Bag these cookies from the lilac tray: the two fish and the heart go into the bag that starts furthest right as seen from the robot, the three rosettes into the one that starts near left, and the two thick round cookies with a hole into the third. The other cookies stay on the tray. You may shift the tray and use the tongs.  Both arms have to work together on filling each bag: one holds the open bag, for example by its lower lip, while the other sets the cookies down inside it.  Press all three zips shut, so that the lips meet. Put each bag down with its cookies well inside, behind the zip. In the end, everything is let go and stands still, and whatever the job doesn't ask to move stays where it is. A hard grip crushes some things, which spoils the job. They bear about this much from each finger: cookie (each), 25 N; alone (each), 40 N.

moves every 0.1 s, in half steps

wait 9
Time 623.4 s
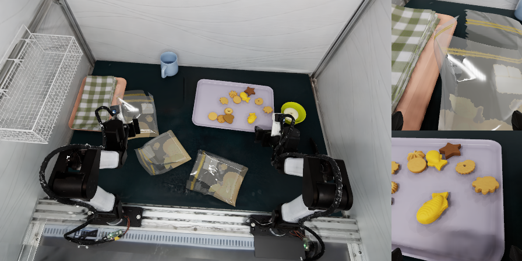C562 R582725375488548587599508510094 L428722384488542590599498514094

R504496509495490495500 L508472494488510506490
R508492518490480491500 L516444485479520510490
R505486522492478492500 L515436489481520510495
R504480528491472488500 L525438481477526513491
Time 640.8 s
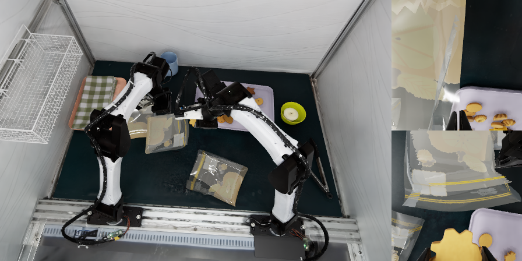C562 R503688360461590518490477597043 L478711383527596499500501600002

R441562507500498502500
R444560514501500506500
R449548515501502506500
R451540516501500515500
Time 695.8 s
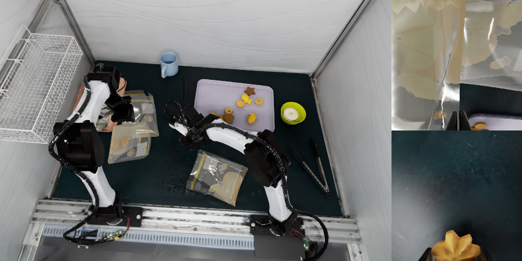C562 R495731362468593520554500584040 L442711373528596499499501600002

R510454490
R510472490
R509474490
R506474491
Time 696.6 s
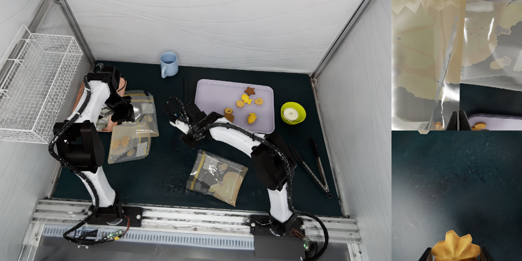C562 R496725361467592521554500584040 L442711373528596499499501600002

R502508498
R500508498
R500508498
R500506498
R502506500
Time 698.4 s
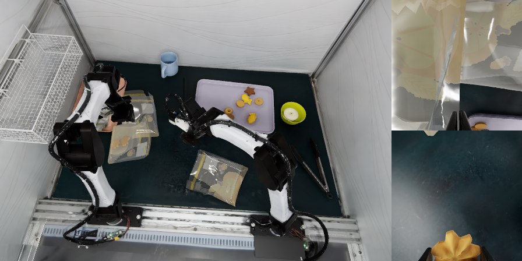C562 R496719361468593520551499586040 L442711373528596499499501600002

R510384500506492501500
R521388497508482500500 L529500509
R530394493509470496500 L558500517
R537400490512460494500 L581502524
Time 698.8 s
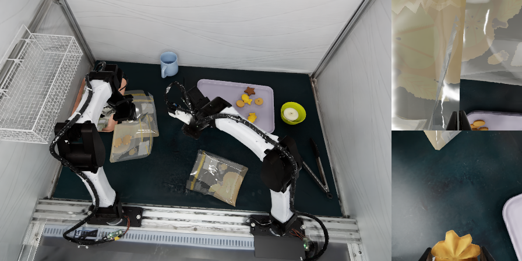C562 R498704362466592520543496590040 L446709374528596501500499600002

R539402490515454495500 L594510528
R540414488518452494500 L592518529496496501499
R540424487518450494500 L588520530496494501499
R527442488513462497500 L560518524496494501499
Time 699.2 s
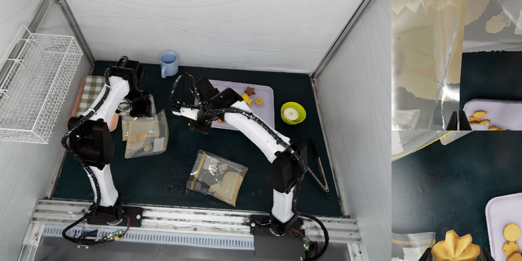C562 R504695362465592519523489597040 L461709378528596500502499600002

R523452489513464499500 L554516523498494502499
R521458490513466499500 L548518521496494501499
R520458492513466499500 L552518522498494502499
R516460493510476500500 L542520512
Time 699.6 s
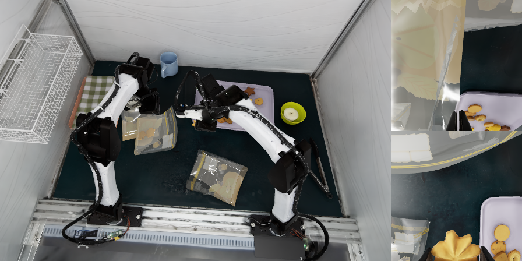C562 R507693362465592517508485599040 L468709381528596501501499600002

R512458492510478502500 L535520508495498503499
R510456492509480504500 L530518511495496503499
R510452494511482505500 L530518513
R509452496511484505500 L530522505493498503499
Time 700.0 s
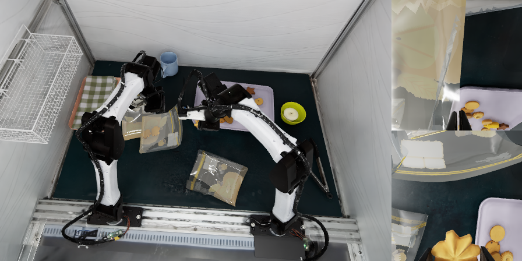C562 R508693361465592516500483599040 L472708383529596502500498600002

R509454496509486504500 L524522501493498503499
R508456494507486504500 L524522501493498503499
R510458494507488504500 L524522503495500503499
R510460494507488504500 L524522503495500503499
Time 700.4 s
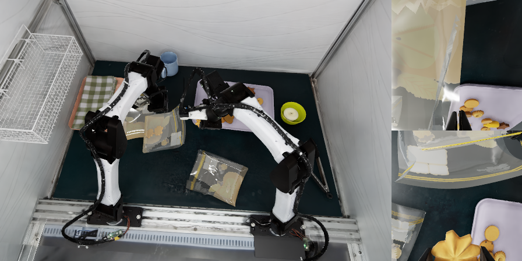C562 R509691361464592516494481598040 L475709384529596502499498600002

R508462494505490503500 L518522502495500505499
R505464495505494505500 L512522501493498505499
R501464494505496505500 L509522498493498503499
R501468494505498505500 L507522497493500503499
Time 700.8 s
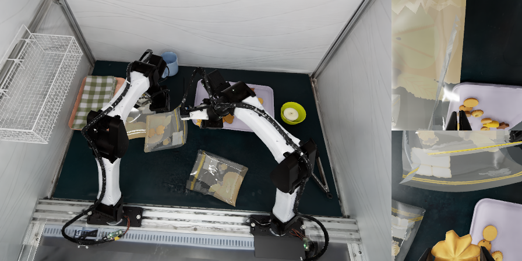C562 R510690361464592516491480597040 L477709384528596502499498600002

R501468494505498505500 L507522495495500503499
R501470494503498505500 L507522495495500503499
R501478496 L507520497
R500492498 L504518499
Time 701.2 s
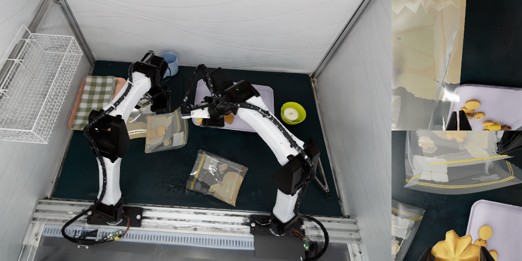C562 R510685361461590517490477597040 L478710384528596500499500600002

R502504498 L500512500
R502508500 L500506500
R500508502
R500506502
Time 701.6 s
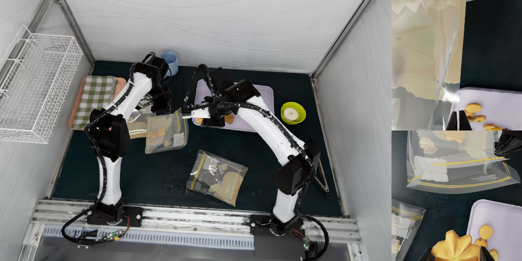C562 R510685360461590517490478597040 L478712384527596499499501600002

R500506502
R500506502
R500506502
R500506502 L500496500
R500506500 L500496500
R498506500 L500496500
R500506500 L500496500
R500506500 L500496500
R500506500 L500496500
R500506500 L500496500
R498506500 L500496500
R500506500 L500496500
R500506500 L500496500
R500506500 L500496500
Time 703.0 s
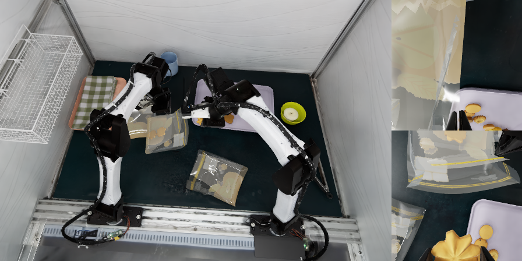C562 R510685360461591517490478597040 L478712384527596500499501600002

R500504502
L500496500
hold
hold
hold
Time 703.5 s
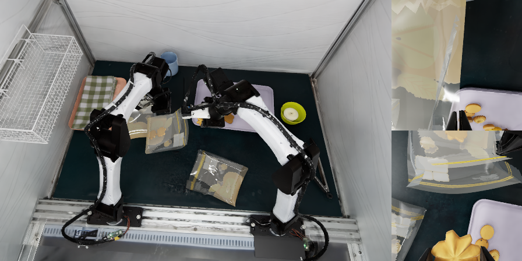C562 R510686360462591516490478597040 L478712384527596500499501600002

hold
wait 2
R475516502
R452534503
R437548506502500502500
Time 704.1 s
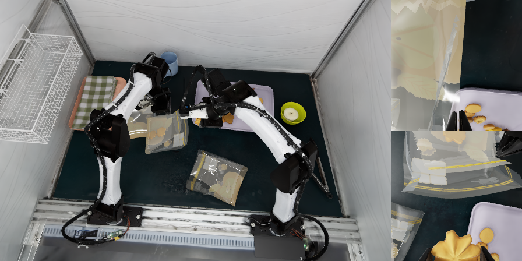C562 R507689361461591516490478597040 L478712384527596499499501600002

R427556504
R429556506503502503500
R436548512505504503500
R444542512504502511500
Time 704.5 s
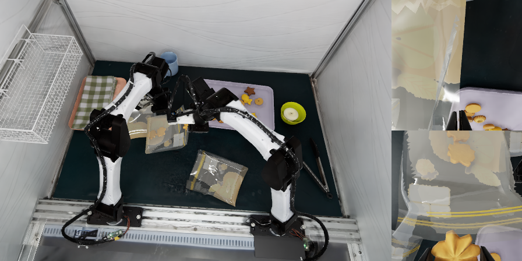C562 R497698361460590514488479597040 L478712384527596500499501600002

R451534509504502517500
R460526505502500519500
R460516503501498523500
R461510499501498523500 L505496497
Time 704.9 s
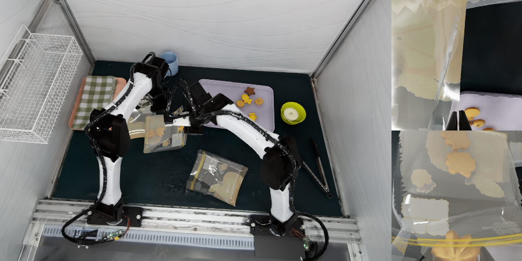C562 R492703362453587515489478597040 L476712384523597501500499600002

R466510498501498521500 L509496496497500493499
R470508495500498518500 L513496495496500491499
R471508493498496518500 L518494492494500488499
R477508493499498514500 L520494492494500488499
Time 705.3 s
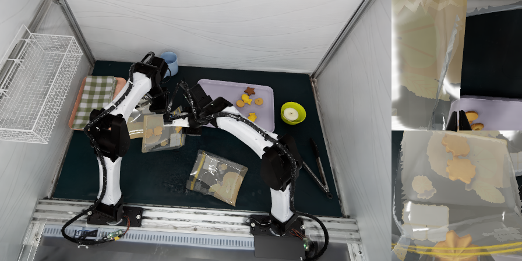C562 R489705363447583515490476597040 L476712385523597501500499600002

R475510492498498510500 L521494490494500488499
R479510493499500506500 L505500497
R480504496 L487508501500498508499
R482504498499500504514 L481510504502498511499
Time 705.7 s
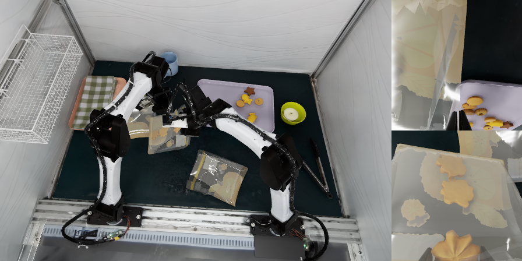C562 R488706362445582514489476597043 L480710383531595498500502600002

R486504497499500504514 L480510506504498511499
R489504495500502502509 L482510506504500511499
R491502496 L485508505502500509499
R491502496 L489506504503500507499
